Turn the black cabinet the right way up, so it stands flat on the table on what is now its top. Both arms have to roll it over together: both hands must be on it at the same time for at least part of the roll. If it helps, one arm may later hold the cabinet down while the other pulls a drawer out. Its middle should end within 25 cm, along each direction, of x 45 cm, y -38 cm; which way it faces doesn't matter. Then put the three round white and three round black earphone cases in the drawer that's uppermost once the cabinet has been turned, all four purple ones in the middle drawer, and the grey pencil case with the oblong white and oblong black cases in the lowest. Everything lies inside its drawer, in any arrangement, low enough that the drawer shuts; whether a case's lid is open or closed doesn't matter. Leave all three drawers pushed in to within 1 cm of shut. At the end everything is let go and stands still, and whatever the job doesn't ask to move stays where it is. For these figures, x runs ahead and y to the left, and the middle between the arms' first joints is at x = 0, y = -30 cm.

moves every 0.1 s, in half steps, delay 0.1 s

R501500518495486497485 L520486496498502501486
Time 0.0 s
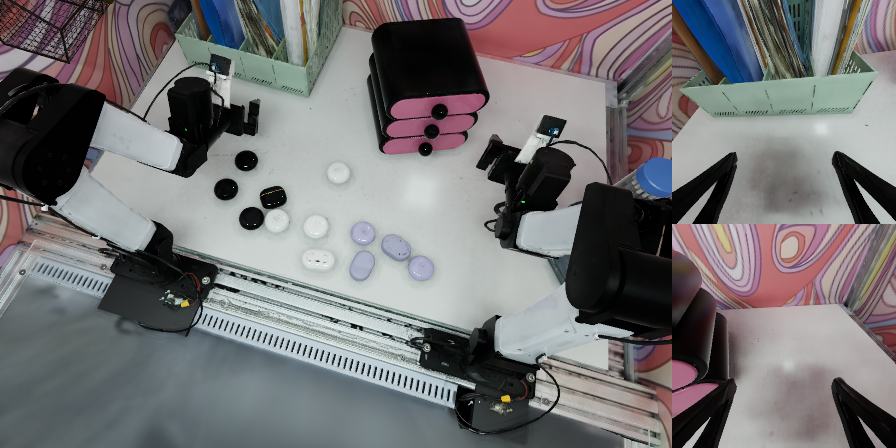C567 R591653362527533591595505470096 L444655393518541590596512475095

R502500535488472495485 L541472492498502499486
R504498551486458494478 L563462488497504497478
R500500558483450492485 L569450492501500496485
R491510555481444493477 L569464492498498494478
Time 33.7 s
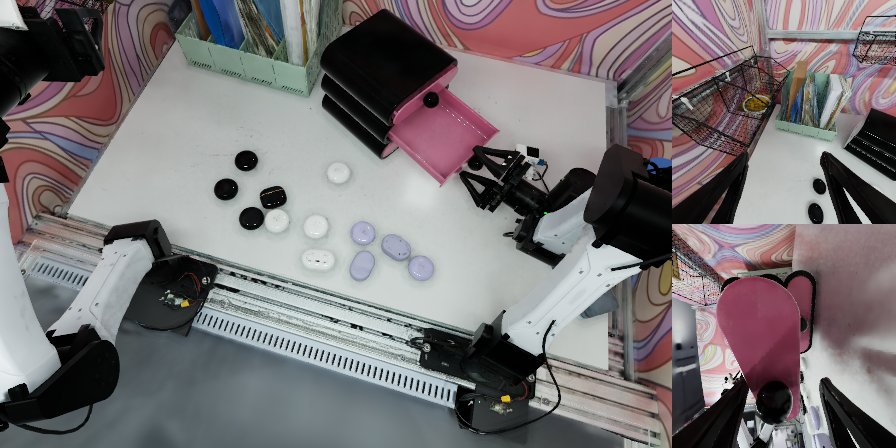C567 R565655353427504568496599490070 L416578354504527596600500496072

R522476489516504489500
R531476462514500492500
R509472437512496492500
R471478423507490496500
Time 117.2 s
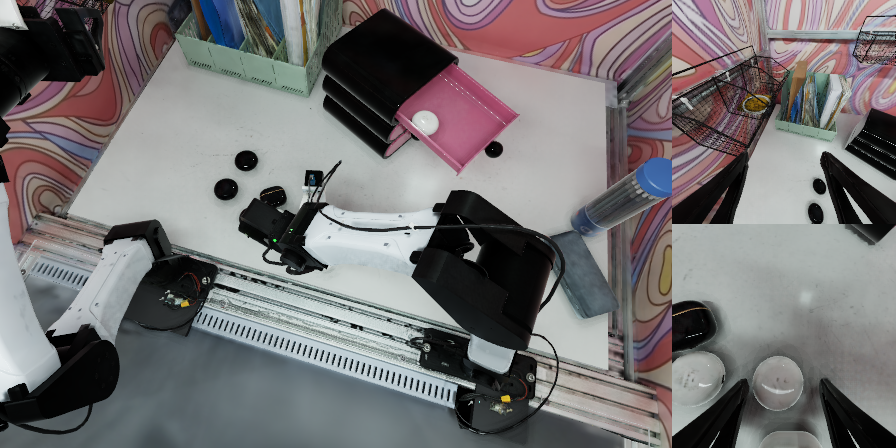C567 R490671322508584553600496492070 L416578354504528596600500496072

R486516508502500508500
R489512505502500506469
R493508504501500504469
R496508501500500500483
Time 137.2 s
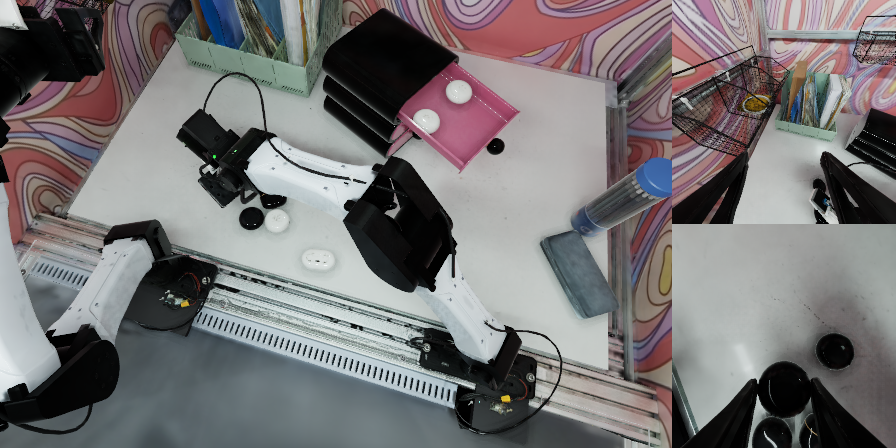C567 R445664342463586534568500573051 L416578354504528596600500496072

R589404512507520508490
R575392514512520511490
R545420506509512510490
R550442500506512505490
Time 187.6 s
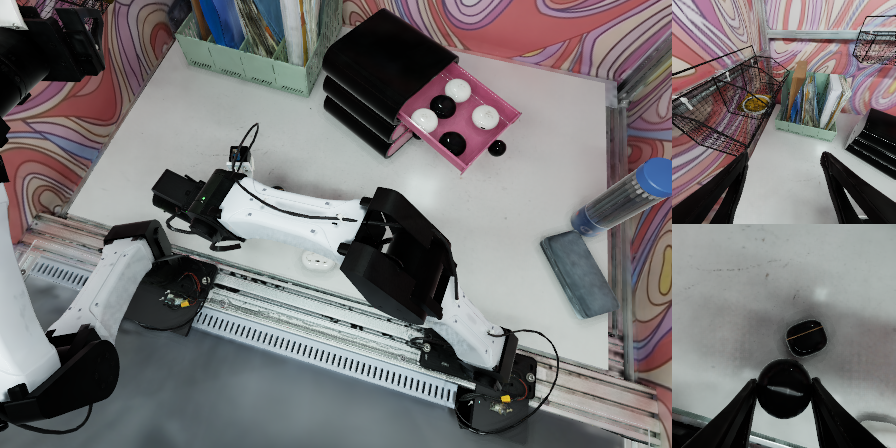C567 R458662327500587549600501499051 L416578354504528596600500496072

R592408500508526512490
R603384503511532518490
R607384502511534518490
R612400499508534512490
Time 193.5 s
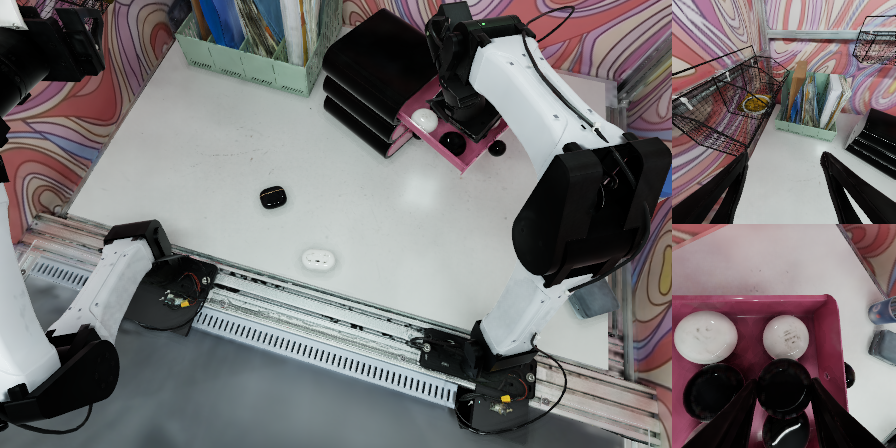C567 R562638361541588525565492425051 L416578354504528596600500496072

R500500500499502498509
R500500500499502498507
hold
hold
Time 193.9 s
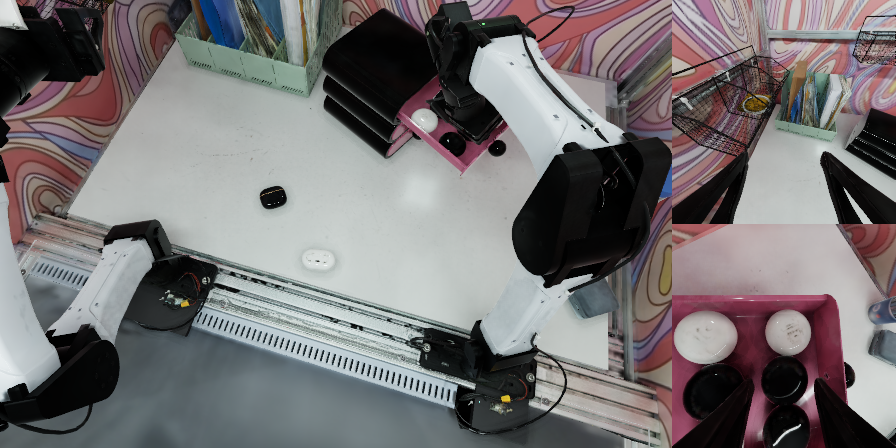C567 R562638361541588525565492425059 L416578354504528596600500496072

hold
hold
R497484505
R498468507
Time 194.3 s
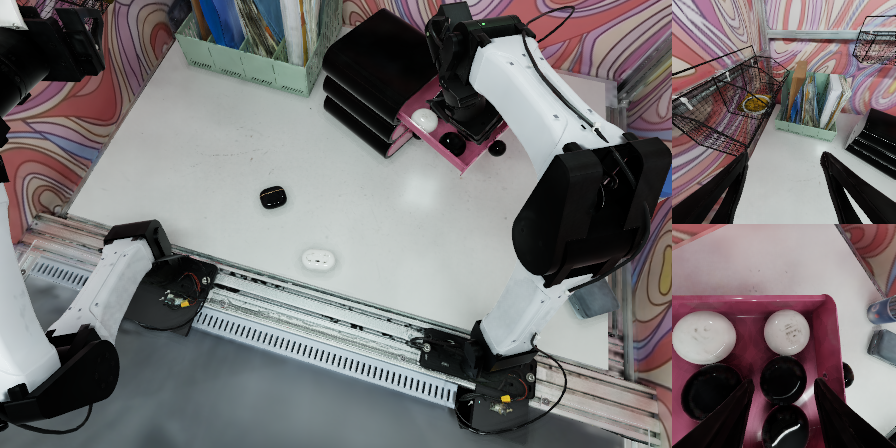C567 R562638360541588525565491424059 L416578354504528596600500496072

R497452511
R496448507
R497442503496492501500
R497440497493482504500
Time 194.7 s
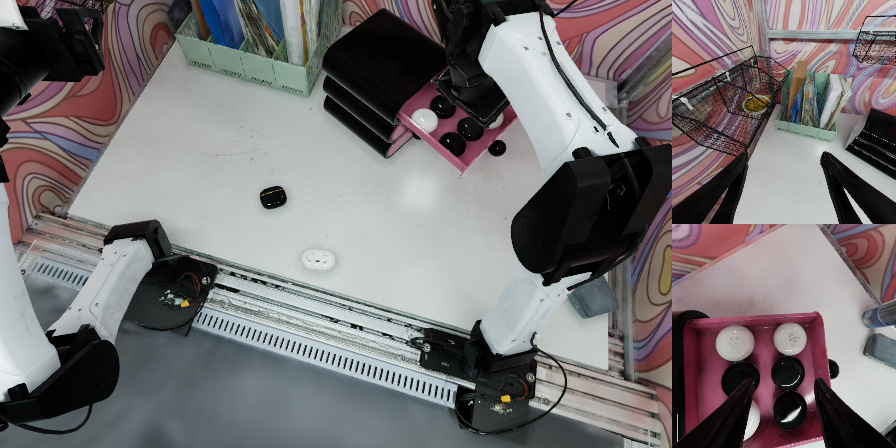C567 R561627363540587530564496424059 L416578354504528596600500496072

R498450492495468510500
R494458493498456515500
R497464490503448516500
R495458491509444518500
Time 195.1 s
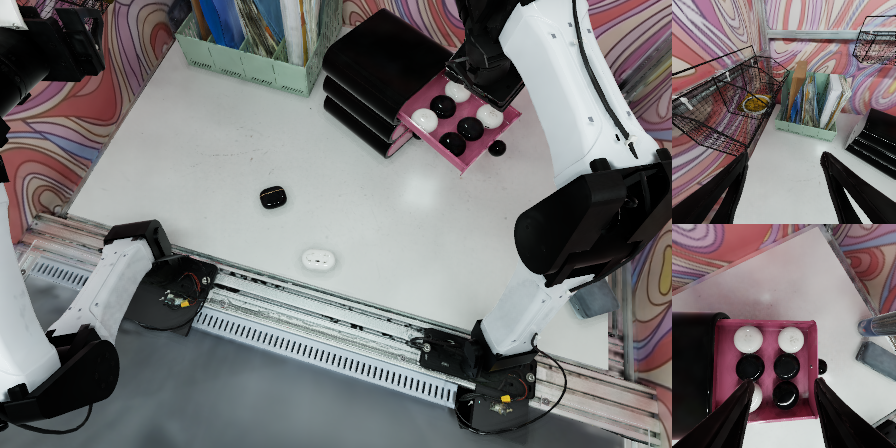C567 R562618362534588534573498432059 L416578354504528596600500496072

R498462492515440514500
R500470494518438513500
R504484493519436509500
R507486494523434506500
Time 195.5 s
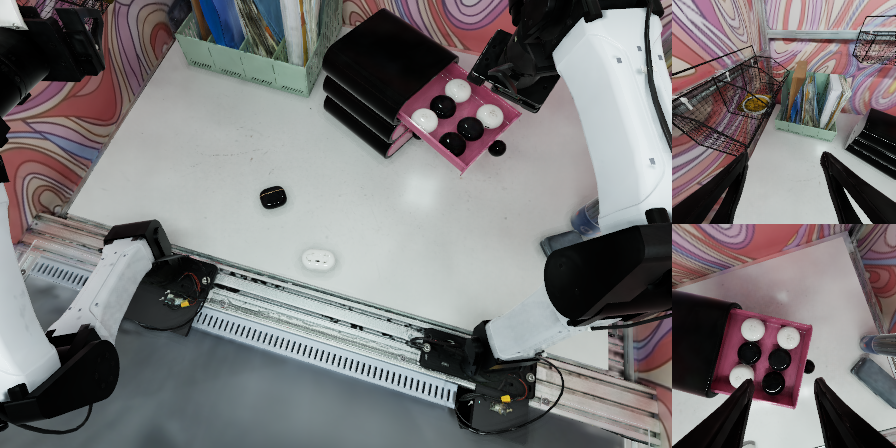C567 R565612357520587544586506450059 L416578354504528596600500496072

R505488496524432503500
R506488498526430503500
R506490500527430500500
R506492498527428498500
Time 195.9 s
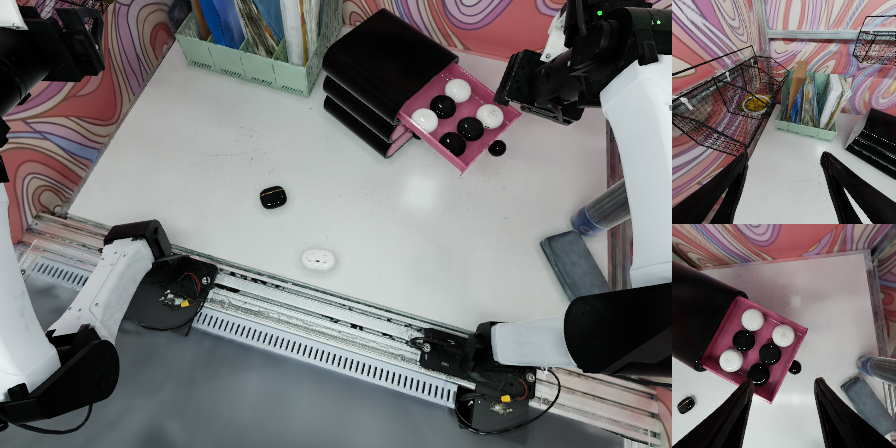C567 R572612352505584554597510476059 L416578354504528596600500496072

R501498498526426497500
R501502496526426497500
R497512497526426497500
R493518496526426497500
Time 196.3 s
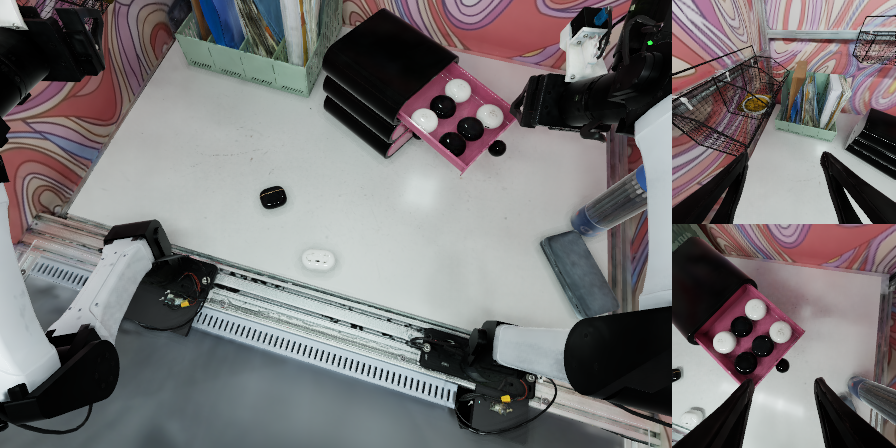C567 R576614348493581558600509499059 L416578354504528596600500496072

R484526503527424498500
R479532506527424500500
R476538509528426504500
R475548514524426505500
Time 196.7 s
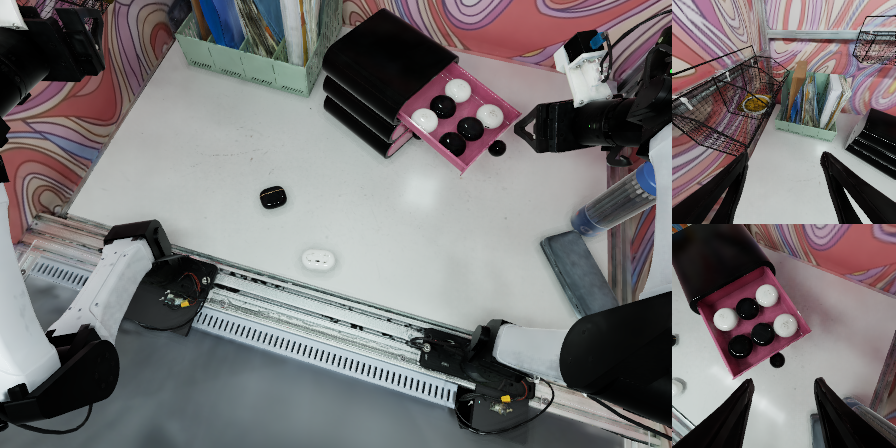C567 R578620346476577559595506532059 L416578354504528596600500496072

R473558514526428509500
R473560514526428511500
R474562510529436512500
R474562510531442512500
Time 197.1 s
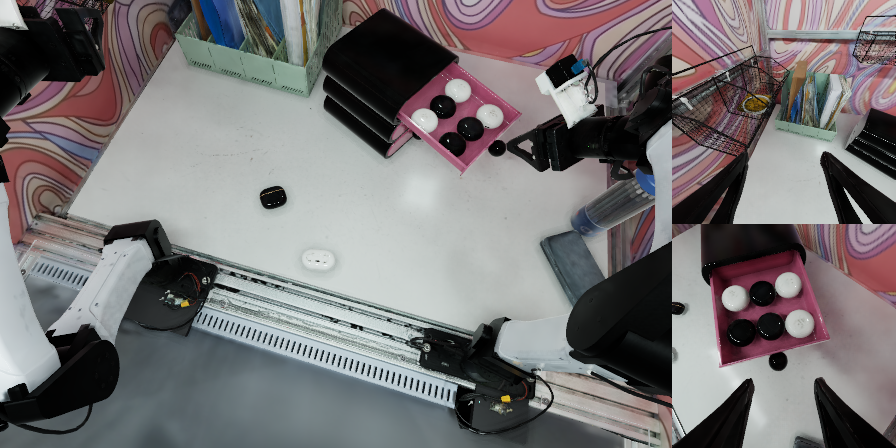C567 R578630347458574553582505558059 L416578354504528596600500496072

R473564506526458511500
R477564507522470510500
R458538529517482510500
R442516552515488510500
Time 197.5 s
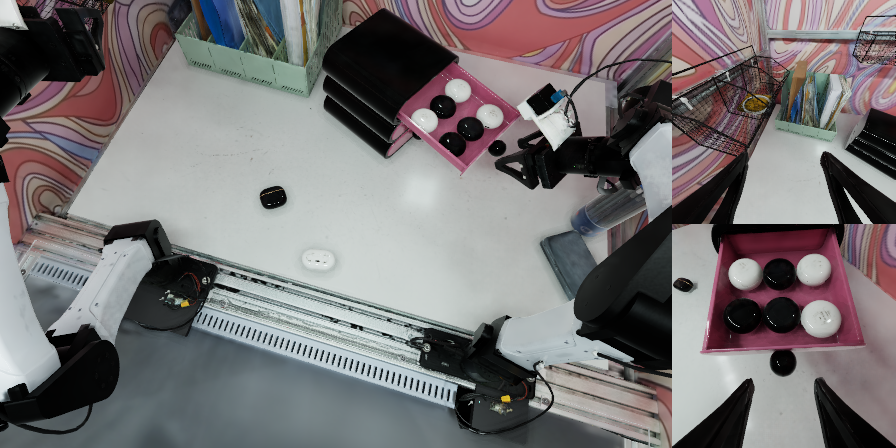C567 R576640346450571550573503568059 L416578354504528596600500496072

R434498565514490511500
R426496569510494512500
R431498570505498511500
R433492572505500511500
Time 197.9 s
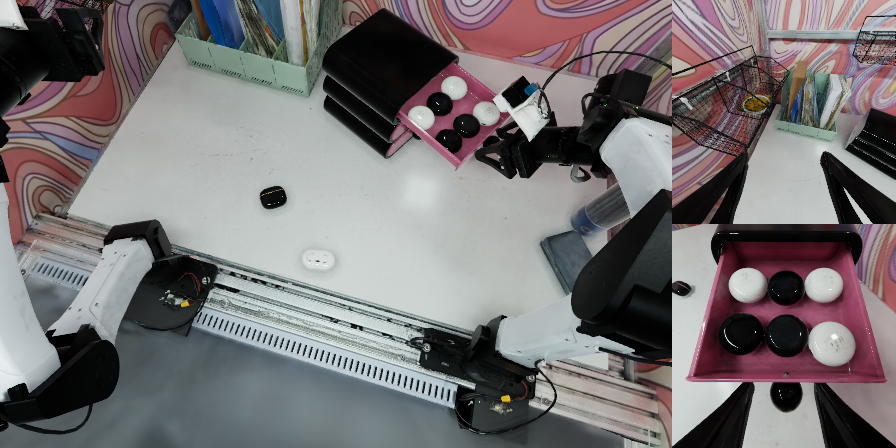C567 R566641354448569550570500572059 L416578354504528596600500496072

R433488576507500510500
R433486576507500510500
R434486573507500508500
R436486573507500510500
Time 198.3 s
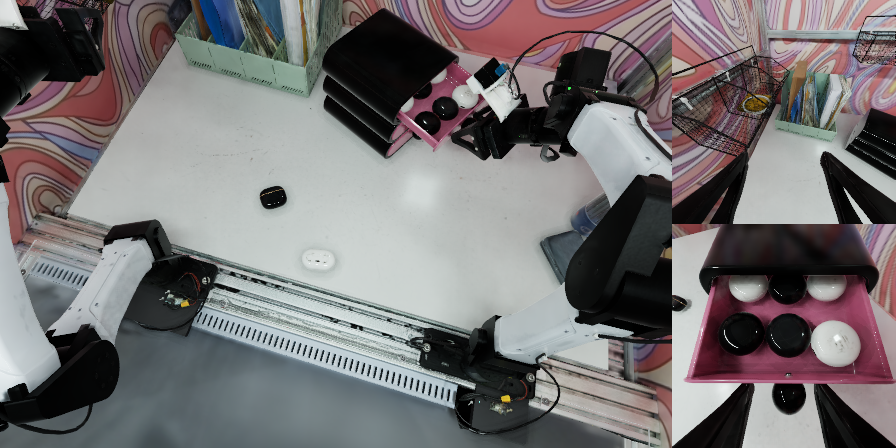C567 R558640363448569550570501571059 L416578354504528596600500496072

R439488570510500512500
R446488564510498512500
R452490556510498512500
R463490544509498510500
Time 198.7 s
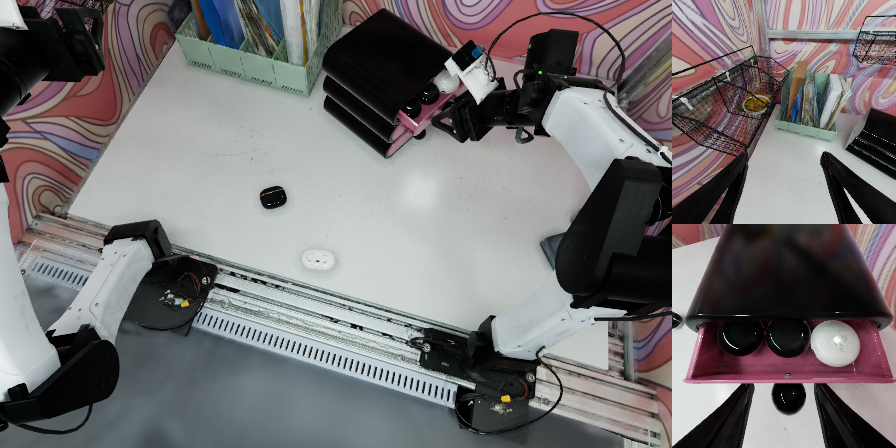C567 R550639371447567552570501571059 L416578354504528596600500496072

R468490539509498510500
R471492536509496508500
R471492536509496508500
R470492534509494508500
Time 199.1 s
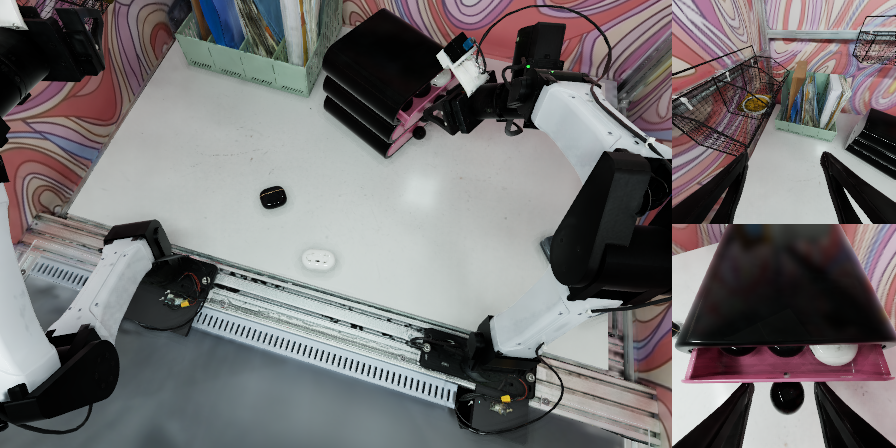C567 R546639374447566553571502570059 L416578354504528596600500496072

R472492531508494506500
R477494528506494507500
R476494526506496507500
R474496524506496507500
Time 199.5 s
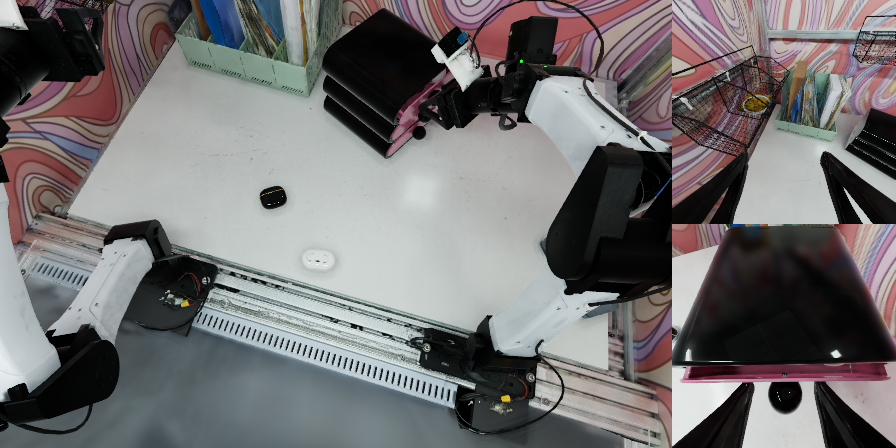C567 R545639377447566553571501570059 L416578354504528596600500496072

R475498522506494507500
R477498521507494508500
R480498518507494508500
R482498516506494507500
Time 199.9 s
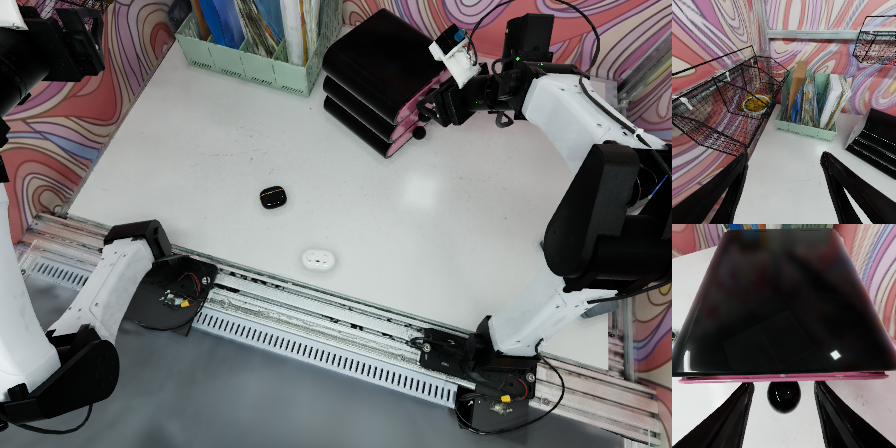C567 R544638378447566553572501570059 L416578354504528596600500496072

R482498516506492507500
R481498514506492507500
R482498511506492507500
R486494508506494507500
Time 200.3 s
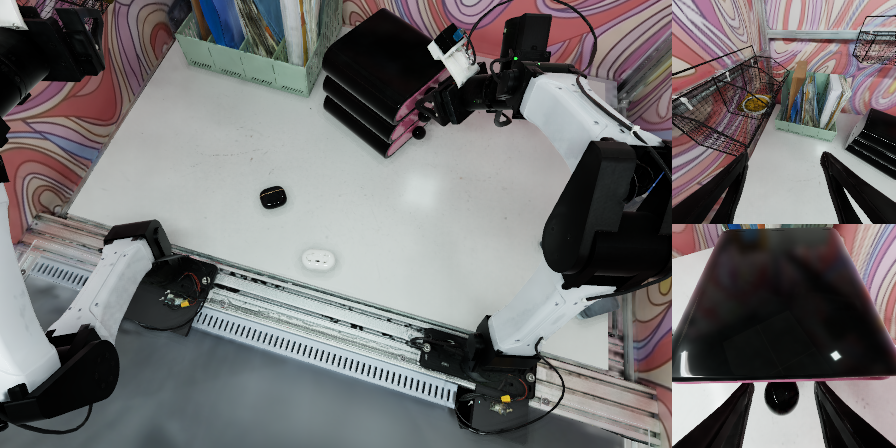C567 R543639379447566553572501570059 L416578354504528596600500496072

R487490506506494507500
R489490505506496505500
R490492503505496503500
R492492502
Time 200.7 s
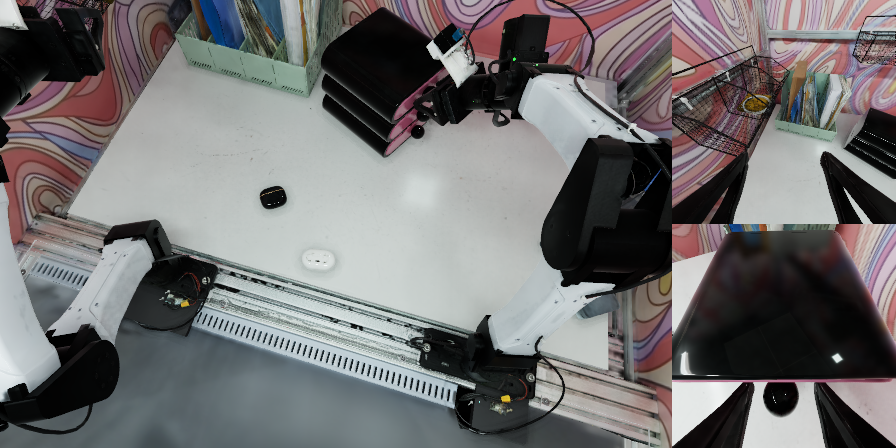C567 R542639380445564553571502571059 L416578354504528596600500496072

R492492500
R494494500
R496496499
R496496499
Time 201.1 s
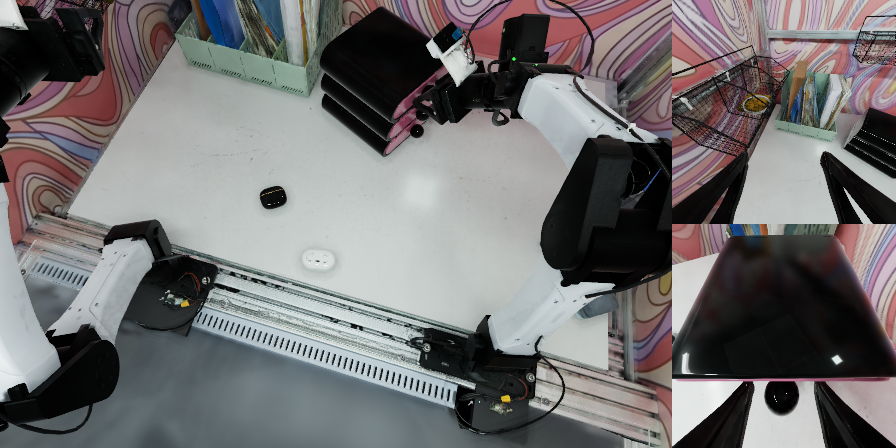C567 R542639380444563554570501571059 L416578354504528596600500496072

R497498497
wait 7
R520502477503500503500
R542506457506500507500
R550506450506500507500
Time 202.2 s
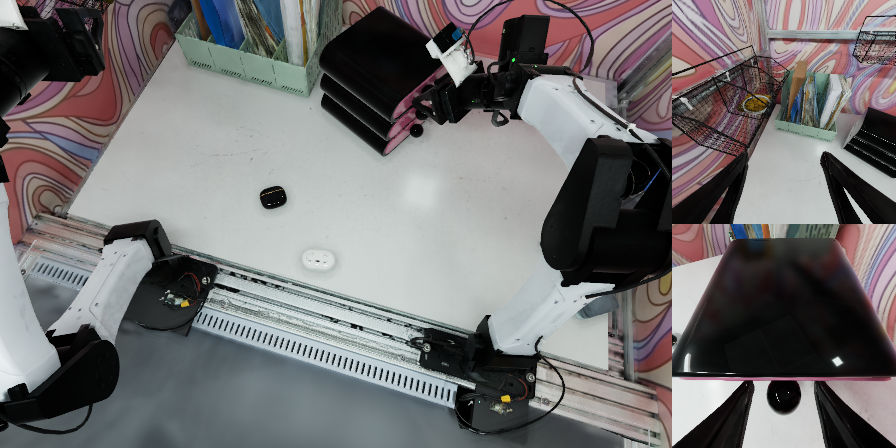C567 R540639378440560553568502574059 L416578354504528596600500496072

R559526460514506513500
R559546474522508519500
R546578478524508524495
R539582491529508527495
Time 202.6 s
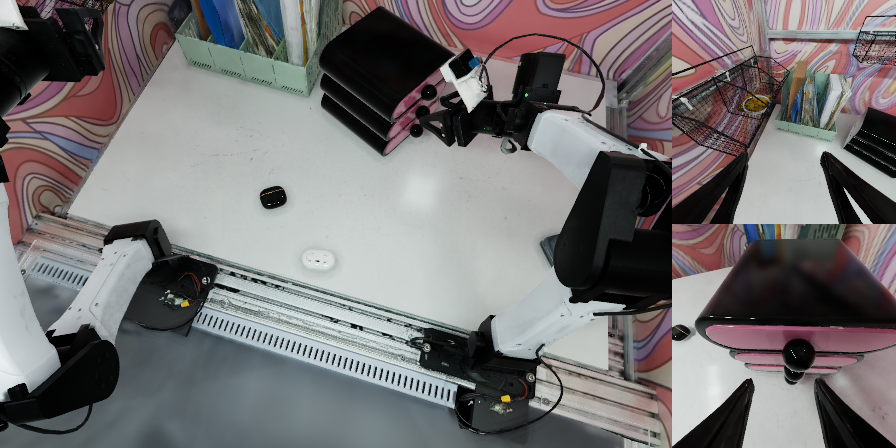C567 R545644371435551556566503575058 L416578354504528596600500496072

R535572504531510528500
R534566509528510525500
R534550511525512522500
R534524515518512513500
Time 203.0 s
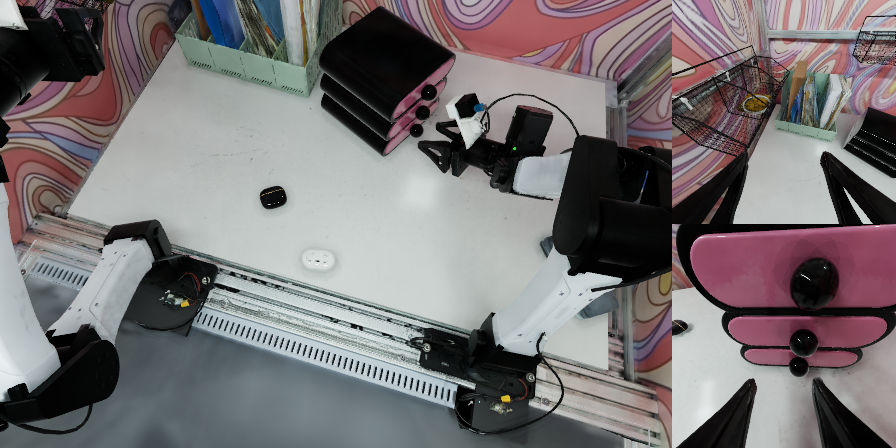C567 R546657369428533561565504576055 L416578354504528596600500496072

R533518513515514510500
R534522509509514510500
R534538503503516512500
R535546500497516511500
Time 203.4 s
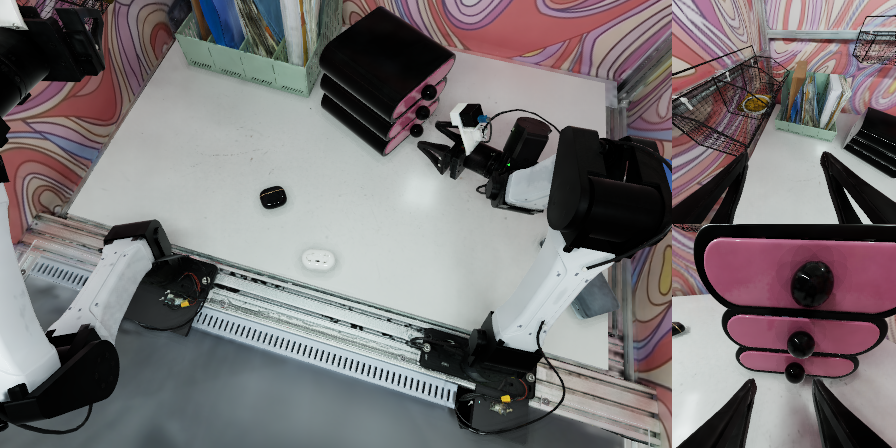C567 R547658370425519563564498577055 L416578354504528596600500496072

R536540502496516509500
R535534504496516509500
R535536504496518509500
R534542503495518510500
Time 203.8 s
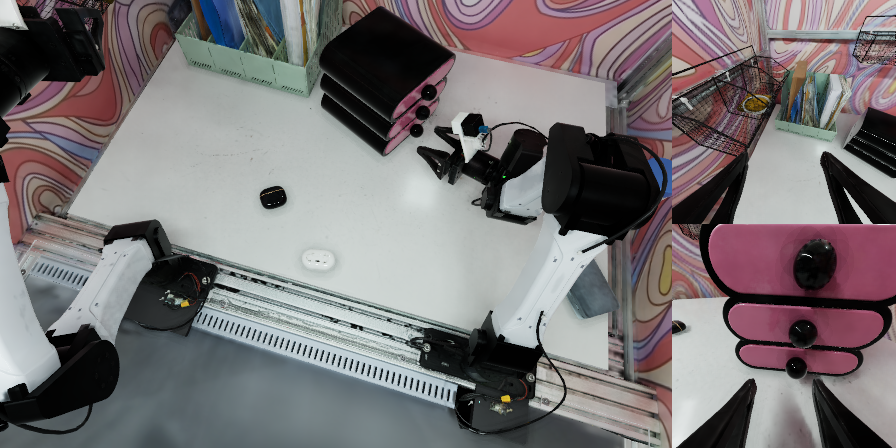C567 R547661369423514563563497578055 L416578354504528596600500496072

R536538502490518507500
R535530504489518505500
R535522506488520503500
R535526506487520504500
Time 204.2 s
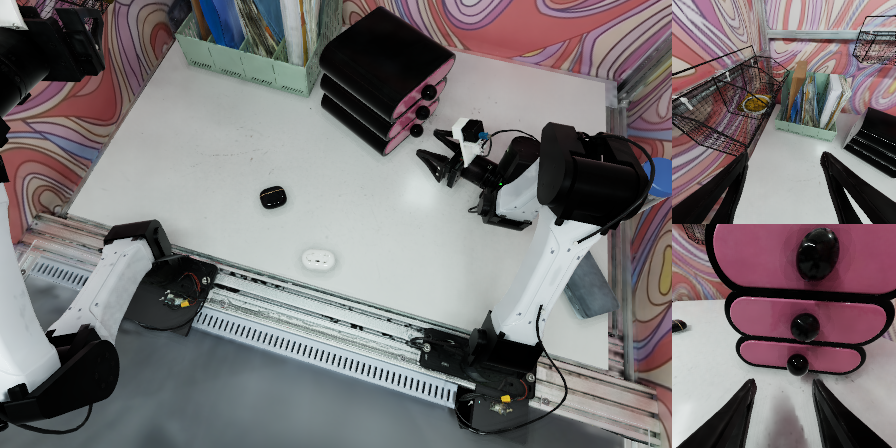C567 R547662369423510563563496578055 L416578354504528596600500496072

R535530506484520503500
R535532504482520503500
R531532506484518503500
R521528506486514502500
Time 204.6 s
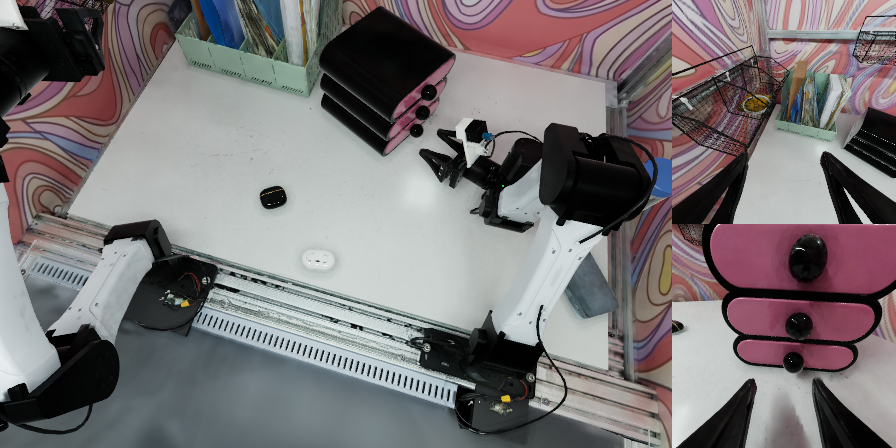C567 R549663369425510565565497576055 L416578354504528596600500496072

R512520505490510501500
R505508503494506502500
hold
hold
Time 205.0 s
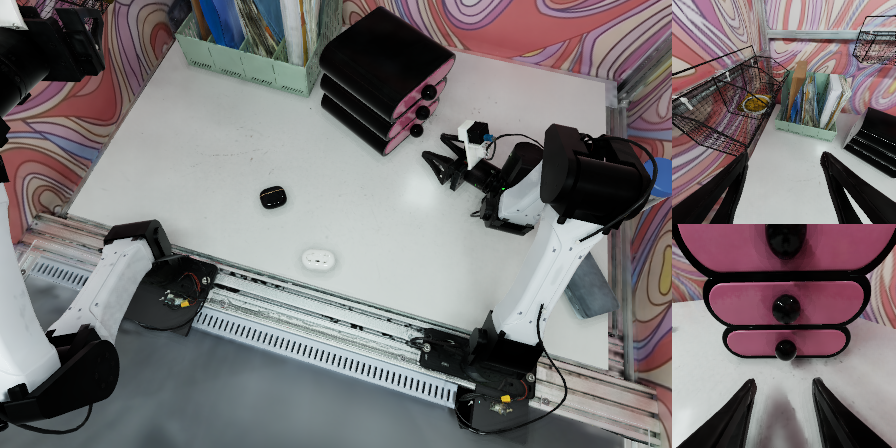C567 R551666370428513569569502572055 L416578354504528596600500496072

hold
hold
R485498513
R472498527502496499500
R464496540
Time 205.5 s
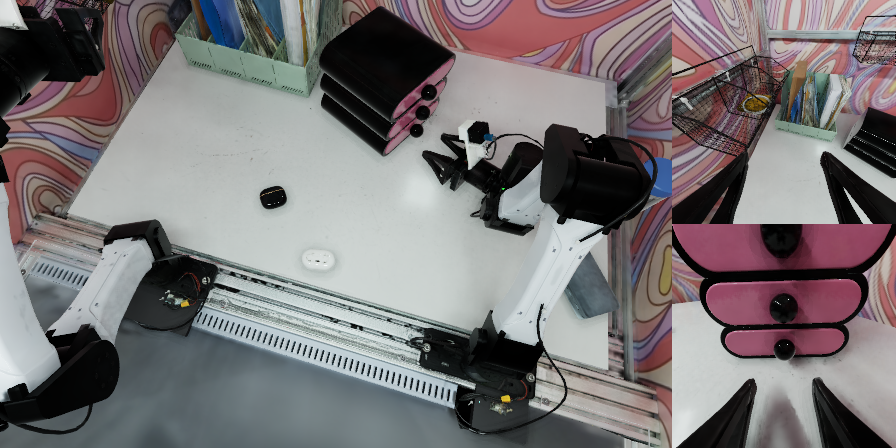C567 R551666370429514569570503571055 L416578354504528596600500496072

R458494548
R456496548
R458500548
R467500537
